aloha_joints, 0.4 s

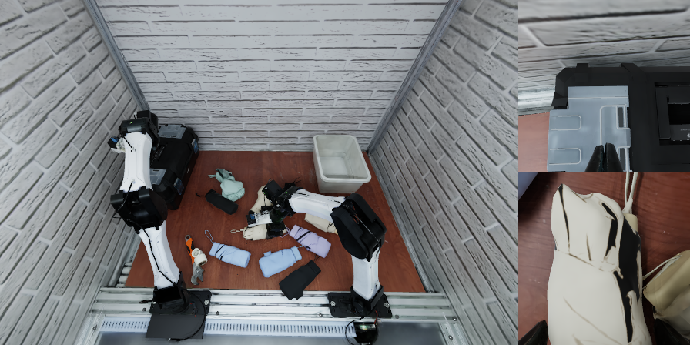R joints 42 115 76 -39 -21 -61, 269 11 35, -9 40 -91, 97 24 0, 83. L joints 14 127 142 -88 -31 -67, 432 497 250, 11 56 -82, 99 -10 7, 0. Camera -94 29 861, 62 1 -78, 1 -100 -1
[0.239, 2.209, 2.475, -1.537, -0.543, -1.177, 0.00, 0.728, 2.003, 1.335, -0.683, -0.368, -1.058, 0.88]

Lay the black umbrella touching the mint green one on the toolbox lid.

[0.239, 2.209, 2.475, -1.537, -0.543, -1.177, 0.00, 0.728, 2.006, 1.306, -0.668, -0.364, -1.056, 0.44]
